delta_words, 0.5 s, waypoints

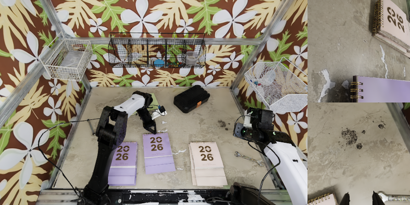R 432 629 322, 20 82 53, 94 0 -35, 29. L 6 738 373, 44 80 -42, 13 -51 -85, 12. Camera 795, 0 78 63, 100 0 0

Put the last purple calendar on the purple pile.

R right 0 tipaway 0 open 1 L up 16 near 3 tipnear 1 ccw 1 tipright 1 close 12
